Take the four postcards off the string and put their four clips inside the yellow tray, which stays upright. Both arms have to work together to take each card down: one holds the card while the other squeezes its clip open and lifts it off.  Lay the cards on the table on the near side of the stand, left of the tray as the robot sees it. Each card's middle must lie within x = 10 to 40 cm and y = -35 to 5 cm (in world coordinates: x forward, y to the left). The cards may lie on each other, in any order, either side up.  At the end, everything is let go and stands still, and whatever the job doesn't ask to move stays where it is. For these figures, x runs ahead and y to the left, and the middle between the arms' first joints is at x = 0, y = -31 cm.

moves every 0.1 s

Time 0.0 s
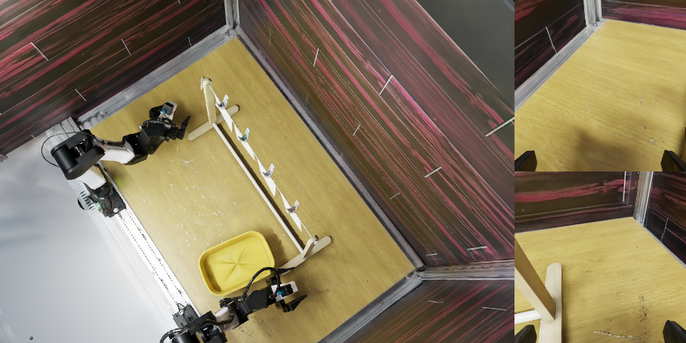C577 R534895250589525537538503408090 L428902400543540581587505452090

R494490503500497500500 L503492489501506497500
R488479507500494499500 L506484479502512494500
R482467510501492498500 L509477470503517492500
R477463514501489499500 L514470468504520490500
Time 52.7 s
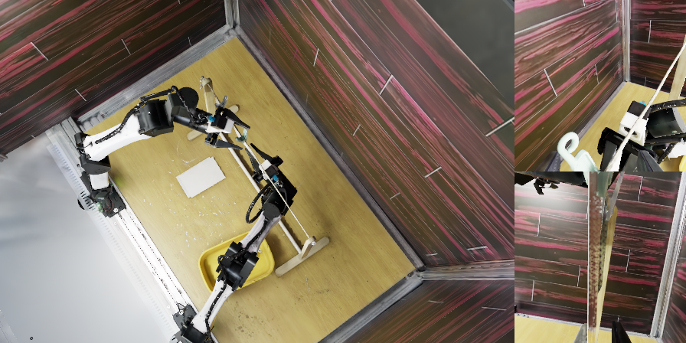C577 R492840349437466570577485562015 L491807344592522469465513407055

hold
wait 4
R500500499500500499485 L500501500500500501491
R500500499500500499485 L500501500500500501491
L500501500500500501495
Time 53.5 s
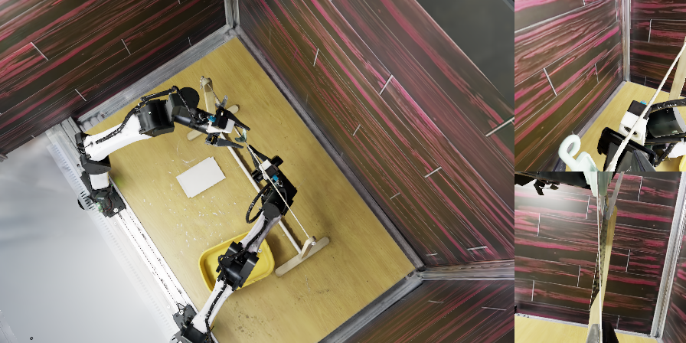C577 R492840349437466570577485562001 L491807345592523469465513407046

hold
L498498499
L498498499
L498497499500500500466
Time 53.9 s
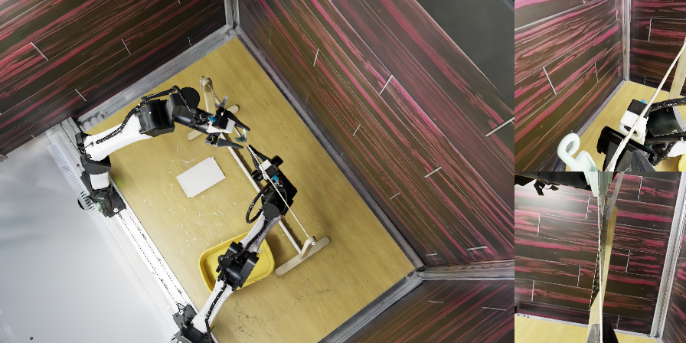C577 R492840349437466570577485562001 L491807344592523469465512407039

L499498499500500499466
L499499500500500500482
L500503500500500501493
L500503500500500501493
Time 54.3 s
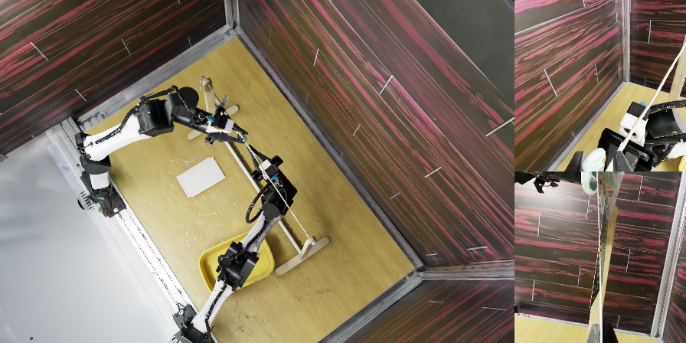C577 R492840349437467570577485562001 L491806344592522469465513407020

L500502500500500500493
L500502501499494500490
L500502501498488500490
L500500501497483499490
L500498502496480500490
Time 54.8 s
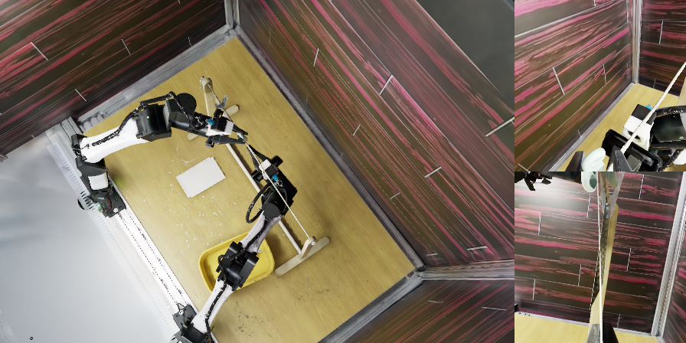C577 R492840349436467570576485563001 L491807344595521478475513404020

L499495504496480500490
L498493505496481500490
R500501500 L496489506496483499490
R500503500 L494484507497485498490
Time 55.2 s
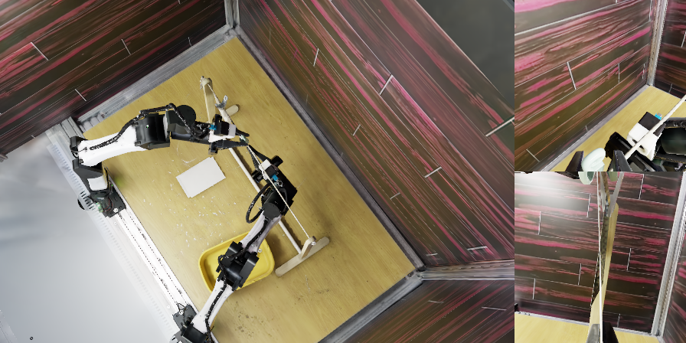C577 R492840349436467570576485563001 L492807343597522492489511401020

R501504500 L492481507498488498490
R501505500 L491478506498492498490
R501506501 L492477504499495497490
R501507501 L495481502499497498490
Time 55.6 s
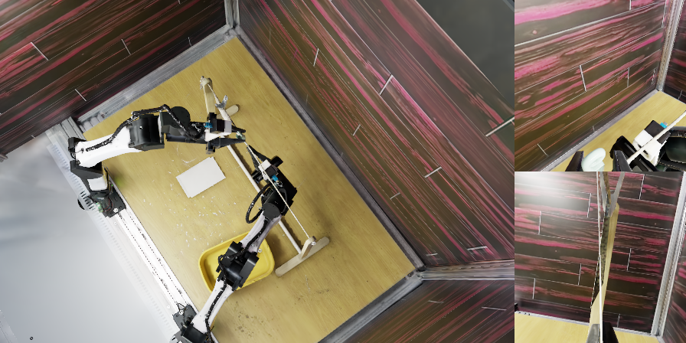C577 R492841349436467570576484563001 L490801344598520499497510401020

R502508502 L499489501
R502510502 L501492500
R502510502 L501496499
R502510503 L500496499
